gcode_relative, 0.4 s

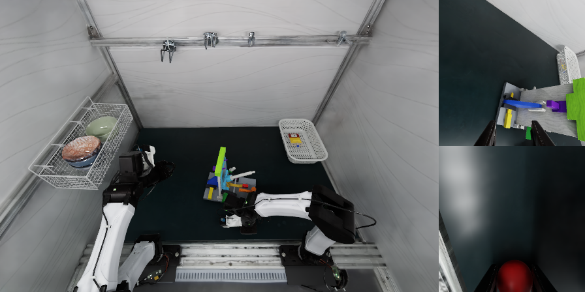R 109 -73 15, 0 -2 -100, 100 1 0, 31. L 264 242 256, 72 -40 -57, 4 -79 61, 36. Camera -134 37 862, 65 1 -76, 0 -100 -1

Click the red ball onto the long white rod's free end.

T1 G91 G1 X8.7 Y2.8 Z61.1 A1.8 B2.2 C-3.6 S0.0
T2 G91 G1 X-17.0 Y-55.5 Z18.2 A-11.1 B-2.7 C-9.9 S36.5
